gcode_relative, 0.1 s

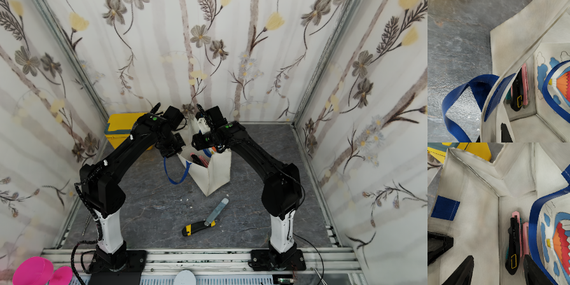R 415 4 226, 39 52 -76, 53 -80 -27, 55. L 378 98 202, 22 -14 -97, 44 -87 23, 12. Camera -126 -51 892, 63 -1 -78, -1 -100 1

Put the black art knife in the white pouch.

T1 G91 G1 X-6.5 Y-5.5 Z19.6 A-1.0 B-1.9 C1.2 S55.2
T2 G91 G1 X0.0 Y0.0 Z0.0 A0.0 B0.0 C0.0 S0.0
